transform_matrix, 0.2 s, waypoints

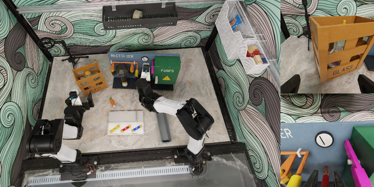R 442 -85 198, 98 -11 -17, -12 -99 -5, 23. L 367 289 111, 98 -3 -18, -3 -100 3, 95. Camera -103 -26 992, 46 -2 -89, -7 -100 -1
right matrix: 0.159 -0.116 0.980 0.442 -0.069 -0.992 -0.106 -0.085 0.985 -0.050 -0.166 0.198; gripper: 0.023
left matrix: 0.176 -0.025 0.984 0.367 0.026 -0.999 -0.030 0.289 0.984 0.031 -0.175 0.111; gripper: 0.095

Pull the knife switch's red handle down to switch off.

right matrix: 0.246 -0.089 0.965 0.437 -0.019 -0.996 -0.087 -0.082 0.969 0.003 -0.247 0.179; gripper: 0.003
